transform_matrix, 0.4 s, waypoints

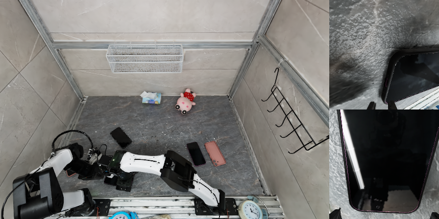R 119 119 36, 0 -1 -100, 99 -16 0, 83. L 134 276 33, -10 -47 -88, 1 -88 47, 14. Camera -117 -57 888, 64 -1 -77, -1 -100 0
right matrix: 0.157 0.988 0.000 0.119 0.988 -0.157 -0.013 0.119 -0.013 0.002 -1.000 0.036; gripper: 0.083
left matrix: 0.995 0.014 -0.103 0.134 -0.036 -0.882 -0.470 0.276 -0.097 0.471 -0.877 0.033; gripper: 0.014

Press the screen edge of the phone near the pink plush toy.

right matrix: 0.157 0.988 0.000 0.119 0.988 -0.157 -0.010 0.119 -0.010 0.002 -1.000 0.038; gripper: 0.084
left matrix: 0.988 -0.129 -0.089 0.136 -0.157 -0.850 -0.503 0.272 -0.011 0.511 -0.860 0.027; gripper: 0.013
